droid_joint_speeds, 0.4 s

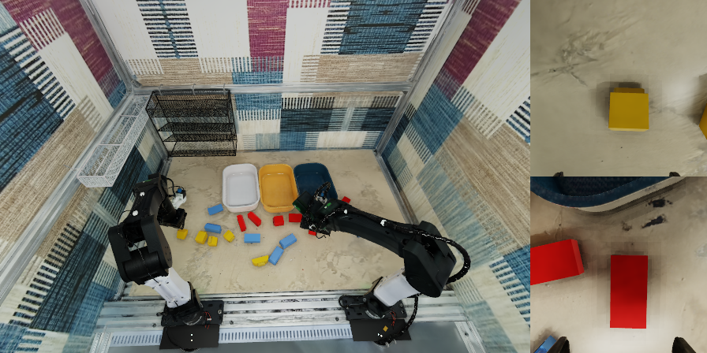R joints 43 88 60 -47 21 57, 274 -135 90, 40 -10 -91, -29 -96 -2, 56. L joints 18 96 72 -64 -2 33, 286 406 89, 0 4 -100, -24 -97 -4, 56. Camera -121 58 881, 63 -1 -78, -3 -100 -1

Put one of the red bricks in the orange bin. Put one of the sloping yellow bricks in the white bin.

[0.00, 0.00, 0.00, -0.01, 0.00, 0.00, 0.40, 0.01, -0.01, -0.01, 0.01, 0.01, 0.01, 0.40]
